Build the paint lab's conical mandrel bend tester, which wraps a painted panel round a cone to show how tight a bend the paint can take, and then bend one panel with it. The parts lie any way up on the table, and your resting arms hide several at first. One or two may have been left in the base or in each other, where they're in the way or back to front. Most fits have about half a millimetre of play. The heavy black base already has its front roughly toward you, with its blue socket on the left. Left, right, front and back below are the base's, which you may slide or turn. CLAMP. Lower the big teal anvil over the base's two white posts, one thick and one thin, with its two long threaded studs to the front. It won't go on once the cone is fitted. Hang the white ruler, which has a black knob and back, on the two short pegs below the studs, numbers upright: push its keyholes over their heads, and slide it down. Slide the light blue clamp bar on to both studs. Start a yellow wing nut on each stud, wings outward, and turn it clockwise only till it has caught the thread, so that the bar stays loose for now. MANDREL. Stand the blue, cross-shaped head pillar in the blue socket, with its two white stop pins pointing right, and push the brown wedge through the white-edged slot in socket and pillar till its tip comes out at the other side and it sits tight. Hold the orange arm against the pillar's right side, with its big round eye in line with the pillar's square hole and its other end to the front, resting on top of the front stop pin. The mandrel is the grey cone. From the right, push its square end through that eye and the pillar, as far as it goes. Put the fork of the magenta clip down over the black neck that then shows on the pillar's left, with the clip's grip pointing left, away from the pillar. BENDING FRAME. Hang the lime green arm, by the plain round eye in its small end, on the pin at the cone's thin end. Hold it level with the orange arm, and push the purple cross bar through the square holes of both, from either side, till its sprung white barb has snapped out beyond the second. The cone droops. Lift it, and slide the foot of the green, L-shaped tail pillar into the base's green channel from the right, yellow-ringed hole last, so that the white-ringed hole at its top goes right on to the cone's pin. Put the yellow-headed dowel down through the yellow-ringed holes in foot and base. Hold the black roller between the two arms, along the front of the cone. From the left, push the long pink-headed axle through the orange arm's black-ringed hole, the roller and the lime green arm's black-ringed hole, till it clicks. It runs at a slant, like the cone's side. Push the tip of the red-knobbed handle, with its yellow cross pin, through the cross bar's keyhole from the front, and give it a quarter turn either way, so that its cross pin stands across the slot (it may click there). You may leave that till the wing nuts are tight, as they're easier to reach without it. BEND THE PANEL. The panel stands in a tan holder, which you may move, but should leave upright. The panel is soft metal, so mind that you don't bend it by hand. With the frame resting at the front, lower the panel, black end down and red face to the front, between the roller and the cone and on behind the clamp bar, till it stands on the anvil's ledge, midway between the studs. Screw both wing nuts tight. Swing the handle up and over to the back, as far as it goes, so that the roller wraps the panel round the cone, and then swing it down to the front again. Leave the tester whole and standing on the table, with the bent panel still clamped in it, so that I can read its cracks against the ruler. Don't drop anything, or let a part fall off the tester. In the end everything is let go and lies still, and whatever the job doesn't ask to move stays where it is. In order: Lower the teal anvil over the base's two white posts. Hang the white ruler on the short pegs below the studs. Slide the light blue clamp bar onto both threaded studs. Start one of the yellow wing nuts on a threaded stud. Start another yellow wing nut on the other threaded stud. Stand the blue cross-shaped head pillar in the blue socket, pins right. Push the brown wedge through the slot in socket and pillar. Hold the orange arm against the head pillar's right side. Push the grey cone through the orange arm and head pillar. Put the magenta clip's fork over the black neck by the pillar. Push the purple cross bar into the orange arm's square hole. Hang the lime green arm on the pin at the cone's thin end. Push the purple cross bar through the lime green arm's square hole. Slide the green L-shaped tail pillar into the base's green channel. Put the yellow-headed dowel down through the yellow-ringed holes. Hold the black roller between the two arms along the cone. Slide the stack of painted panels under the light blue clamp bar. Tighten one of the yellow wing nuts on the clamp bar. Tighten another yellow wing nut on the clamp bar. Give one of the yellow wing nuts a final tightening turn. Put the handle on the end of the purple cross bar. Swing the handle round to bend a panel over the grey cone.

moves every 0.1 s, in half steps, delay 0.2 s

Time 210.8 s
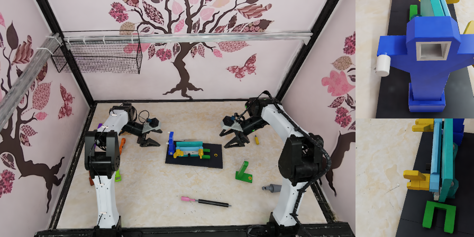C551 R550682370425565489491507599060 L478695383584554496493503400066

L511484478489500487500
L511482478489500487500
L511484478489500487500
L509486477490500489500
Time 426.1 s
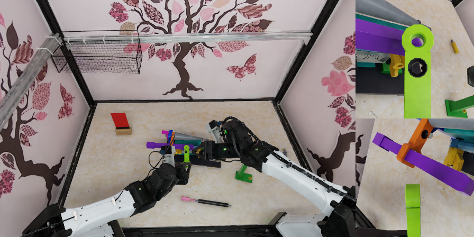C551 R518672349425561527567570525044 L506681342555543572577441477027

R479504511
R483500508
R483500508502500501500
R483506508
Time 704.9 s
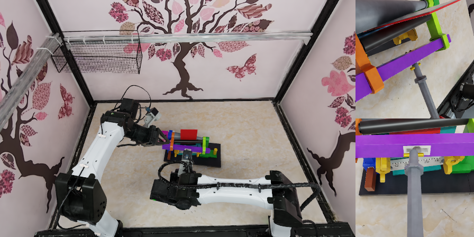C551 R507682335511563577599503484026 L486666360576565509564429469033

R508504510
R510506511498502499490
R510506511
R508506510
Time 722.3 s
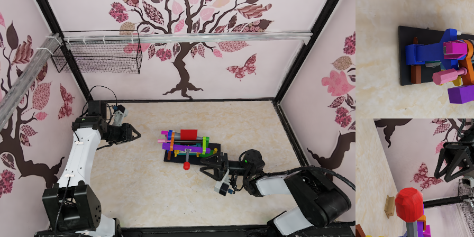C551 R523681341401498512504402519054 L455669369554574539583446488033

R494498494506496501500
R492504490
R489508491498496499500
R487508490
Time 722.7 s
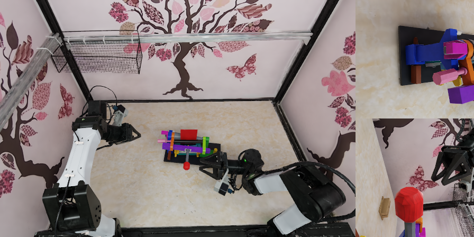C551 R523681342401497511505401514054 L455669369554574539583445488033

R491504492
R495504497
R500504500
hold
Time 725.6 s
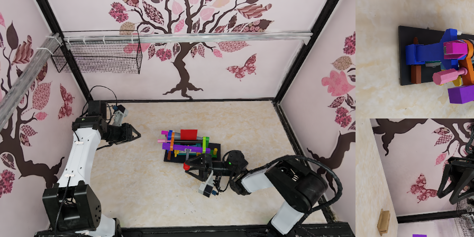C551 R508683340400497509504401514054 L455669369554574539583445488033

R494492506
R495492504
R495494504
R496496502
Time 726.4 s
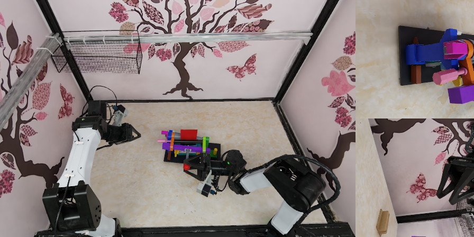C551 R507683341401496509505401514054 L455669369554574539583445488033

R500500500498498499464
R501502498498500499475
R501502498500500500475
R501502498500500500475
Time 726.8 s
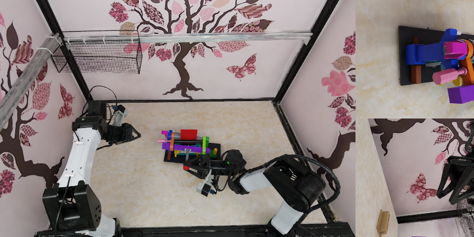C551 R507682341401496509505401515026 L455669369554574539583445488033

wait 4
R504488500492500502490
R507476504485500502490
R509472505477500503490
R507468507477500503490
R506468509476500504490
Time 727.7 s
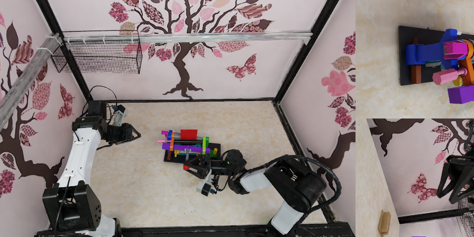C551 R507682341401496509505402518026 L455669369554574539583445488033

R506466509475500503490
R506464509473500502490
R506464509470500503490
R505464510470498503490
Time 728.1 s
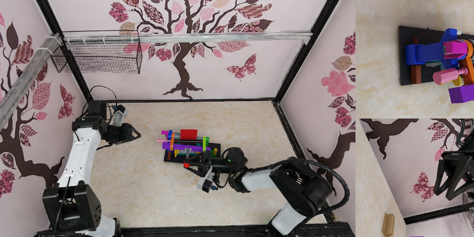C551 R507678342401496510507405529026 L455669369554574539583445488033

R505464510467498504490
R507462511465498504490
R507460511463498503490
R505464515458498503490
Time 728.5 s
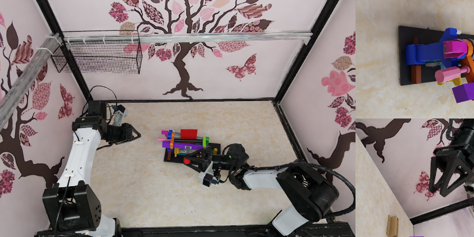C551 R507674344401496511508409541026 L455669369554574539583445488033

R506470518457498502490
R505472519455496501490
R505476522451496500490
R506474525446496500490
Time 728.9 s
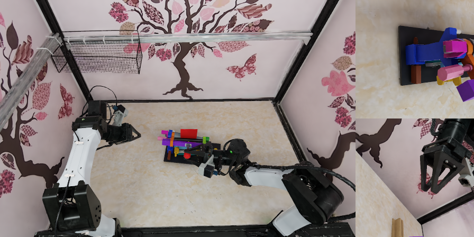C551 R508668347401495512511417554026 L455669369554574539583445488033

R506472525443496501490
R506468529439498500490
R506468532436498501490
R507470535435498503490
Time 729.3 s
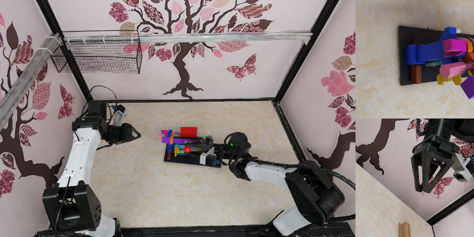C551 R508663351401495511511427567026 L455669369554574539583445488033

R508470537433498502490
R507472542432496503490
R508474545432494503490
R510478546432494503490
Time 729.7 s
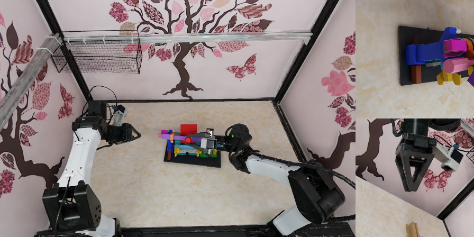C551 R508658356401495513514442580026 L455669369554574539583445488033

R509480547432494503490
R508482549432496503490
R508484552431496505490
R510488553431496505490
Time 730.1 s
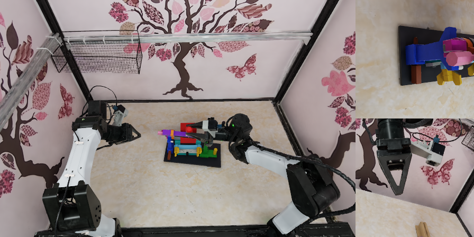C551 R510653365401495515515467593026 L455669369554574539583445488033

R509490555433496506490
R509494555433496506490
R510498557433496506490
R510502557433496506490
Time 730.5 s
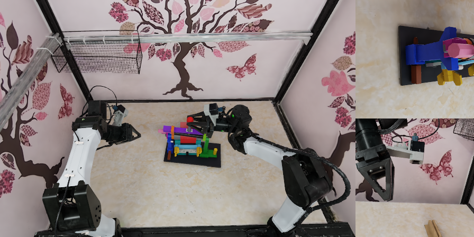C551 R511650375401496516516492598026 L455669369554574539583445488033

R510504557434496504490
R510508557434496504490
R510512557434496504490
R510516557433498506490
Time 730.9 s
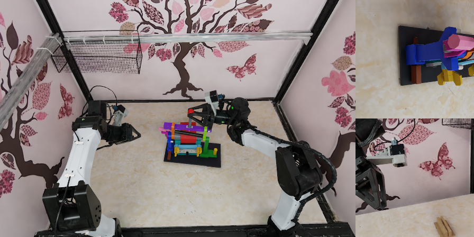C551 R512650384401496517516517597026 L455669369554574539583445488033

R511518556435498507490
R509522555435498507490
R509526555435498507490
R510528553436498505490
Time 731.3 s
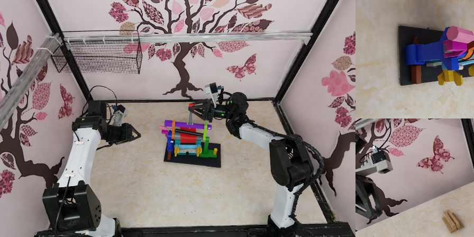C551 R513653394402497517515541590026 L455669369554574539583445488033

R509530550438498506490
R509534547438498506490
R509536547438498506490
R508540545438498506490
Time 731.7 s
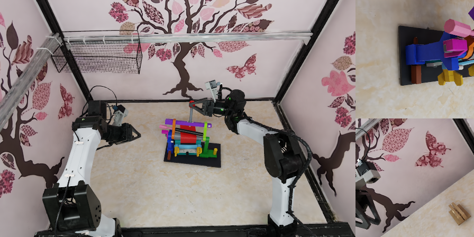C551 R515658402402499518513562577026 L455669369554574539583445488033

R509542543436498508490
R508546540436498508490
R508546537436498508490
R505548534439498507490
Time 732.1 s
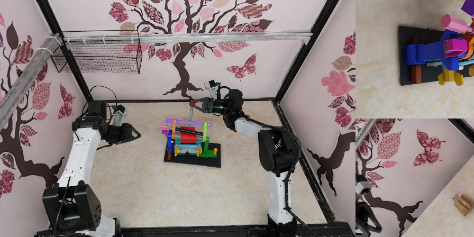C551 R515664409402500518511580559026 L455669369554574539583445488033

R504548528439498507490
R502550524444498508490
R499550521446498507490
R500550516452498506490
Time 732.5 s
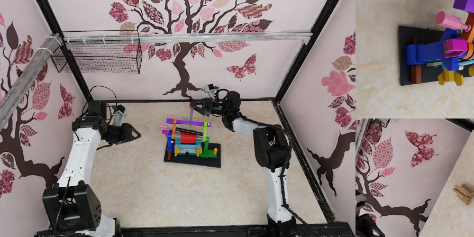C551 R516673414402502518508593537026 L455669369554574539583445488033

R499548513457498504490
R498544511463498503490
R498542508467498504490
R500538504473498502490
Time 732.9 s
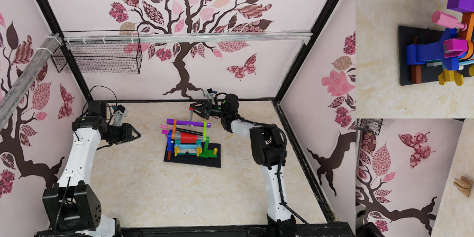C551 R516680416402502518506598519026 L455669369554574539583445488033

R500532504477498503490
R499530502481498500490
R499530502481498500490
R499534502479498499490
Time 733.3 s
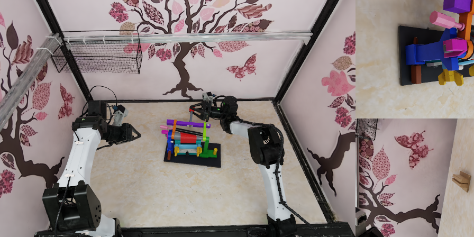C551 R516683417402502518504599509026 L455669369554574539583445488033

R499540502477498500490
R498538499478498498490
R498538499479498499490
R500536500479500499490
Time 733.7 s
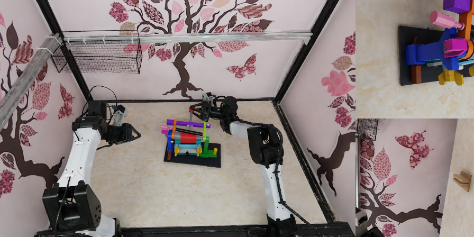C551 R516684417402502518503600508026 L455669369554574539583445488033

R498536499479498499490
R498536499479498496490
R500536500479500496490
R498536499480498497490
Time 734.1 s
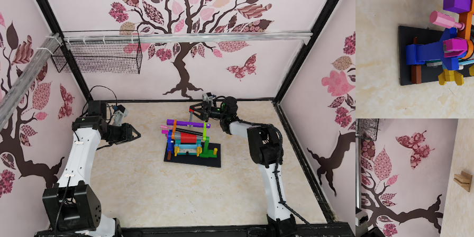C551 R516684417402501518503600508026 L455669369554574539583445488033

R498534499480500497490
R498532499483500497490
R500530500485500498490
R500528500485500498490
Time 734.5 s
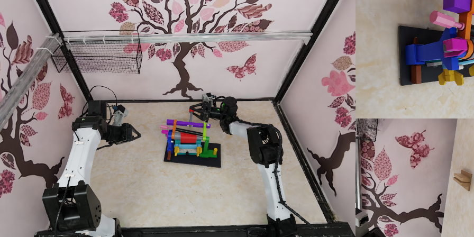C551 R516684417402501517503600506026 L455669369554574539583445488033

R500528500487500499490
R500526500488500497490
R499524497488500497490
R499524497489500498490
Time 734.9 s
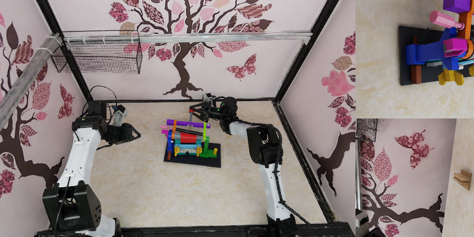C551 R516685417402501517502600505026 L455669369554574539583445488033

R501524498489500498490
R499522497489500498490
R499522497490500496490
R499522497490500496490
R499522497490500496490
R499522497490500496490
R499522497492500498490
R499522497492500498490
R499522497492500498490
R499522497492500498490
R499522497492500498490
R499520497492500498490
R501498498508500495490
R501474498522500495490
R490462496527500493490
R482452491534498495490
R483446490538498495490
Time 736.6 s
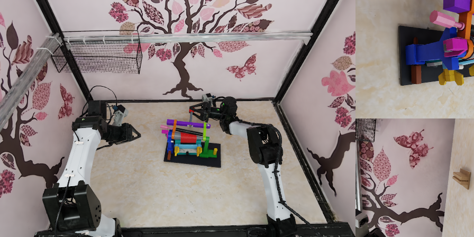C551 R516685418401502517503600504026 L455669369554574539583445488033

R482440487543498496490
R484438483547500496490
R484436481551498496490
R485428479558498498490
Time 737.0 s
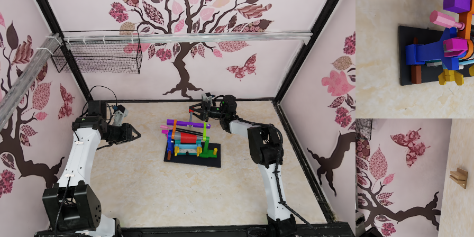C551 R516685417401505516506600506026 L455669369554574539583445488033

R484422476565498497490
R485414475569498498490
R483404471577498497490
R482396468584496497490
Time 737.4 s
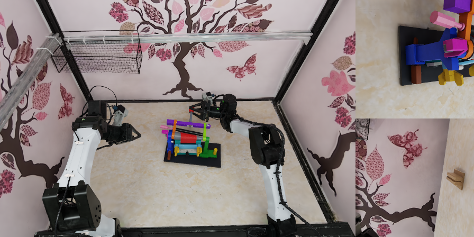C551 R516684417402507518508599508026 L455669369554574539583445488033

R481386462593494498490
R480378460597492498490
R479372454603490500490
R477366449609488498490
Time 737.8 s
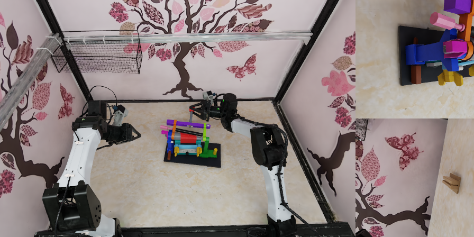C551 R516683417403509521512598514026 L455669369554574539583445488033

R477362442611488498490
R475370445603486500490
R475370440606484499490
R475370433609482498490
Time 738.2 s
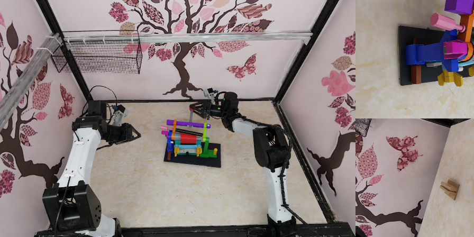C551 R517678415403509524516595527026 L455669369554574539583445488033

R475366426616484498490
R474376431607482497490
R475380426607482497490
R473386421607480497490
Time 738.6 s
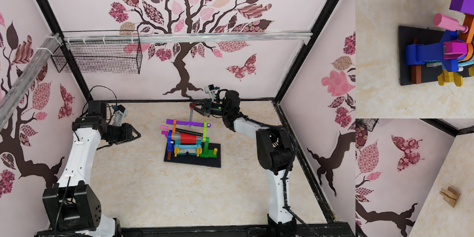C551 R516672413404508526519589542026 L455669369554574539583445488033

R474384412613482496490
R474386404616480494490
R473394402616482494490
R474402400613482492490
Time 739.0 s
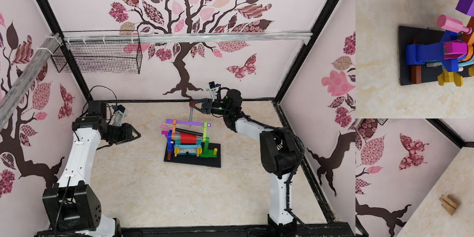C551 R515665409404506526521577560026 L455669369554574539583445488033

R475412398610482492490
R476422397607484493490
R478430398605484494490
R480438399603486493490
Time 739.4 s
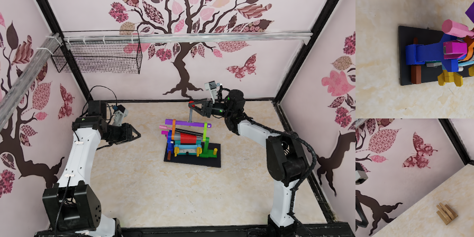C551 R514657400403502525523554581026 L455669369554574539583445488033

R482444400600488493490
R485454402597490491490
R487460406594492492490
R490468412591494492490
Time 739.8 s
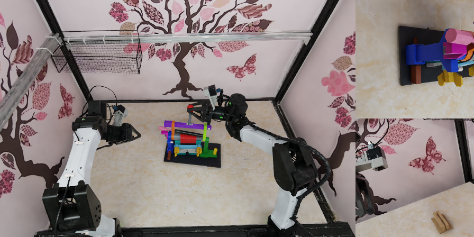C551 R512652389403499522521525594026 L455669369554574539583445488033

R492474418588496495490
R494478421585498495490
R496482425585500495490
R499488429582500496490
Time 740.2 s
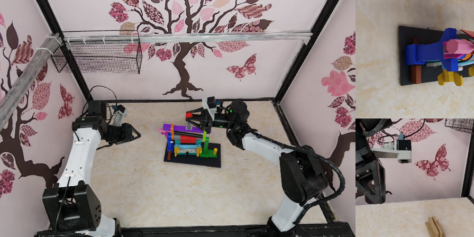C551 R510650377402497518518496598026 L455669369554574539583445488033

R499490432582502496490
R502494436579502497490
R501496440579504497490
R504498444578506499490
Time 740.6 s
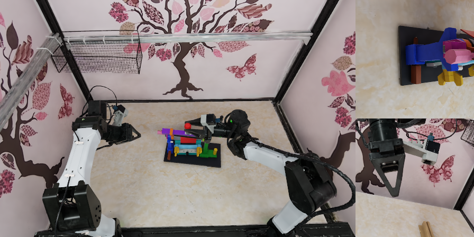C551 R508652366401496514515468594026 L455669369554574539583445488033

R503500448577506500490
R502510454574506498490
R502516459571508499490
R502520462571508499490
